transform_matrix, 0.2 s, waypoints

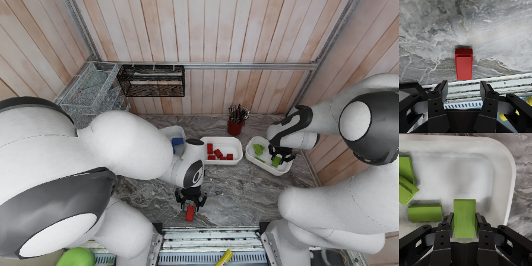R 340 -357 80, -14 2 -99, -60 -80 7, 29. L 108 94 78, -43 8 -90, -18 -98 0, 49. Camera -125 58 879, 63 -1 -77, -1 -100 0
right matrix: 0.789 -0.599 -0.136 0.340 -0.602 -0.798 0.020 -0.357 -0.121 0.066 -0.990 0.080; gripper: 0.029
left matrix: 0.885 -0.181 -0.429 0.108 -0.163 -0.983 0.080 0.094 -0.437 0.000 -0.900 0.078; gripper: 0.049

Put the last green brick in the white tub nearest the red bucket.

right matrix: 0.789 -0.599 -0.136 0.340 -0.603 -0.798 0.016 -0.357 -0.119 0.069 -0.991 0.078; gripper: 0.000
left matrix: 0.888 -0.171 -0.426 0.108 -0.152 -0.985 0.077 0.094 -0.433 -0.004 -0.901 0.076; gripper: 0.048
